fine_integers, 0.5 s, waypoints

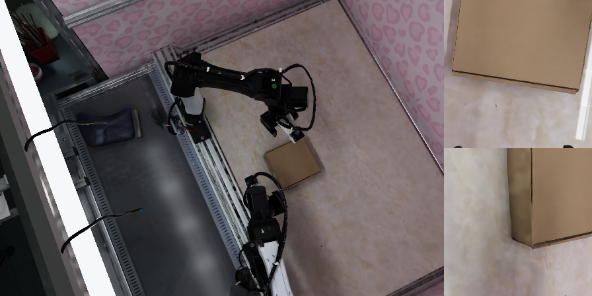R 121 -102 123, 49 28 -83, 86 -1 50, 60. L 248 95 155, 8 -39 -92, -99 -17 -2, 60. Camera -79 -133 1386, 9 20 -98, 91 -42 0
12060,-10245,12252,19482,20817,8383,5973,24799,9490,15505,21761,-18444,4674,5974

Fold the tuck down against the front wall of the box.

11978,-10347,11870,19436,20894,8286,5981,25209,9205,18186,21275,-18389,5914,5991
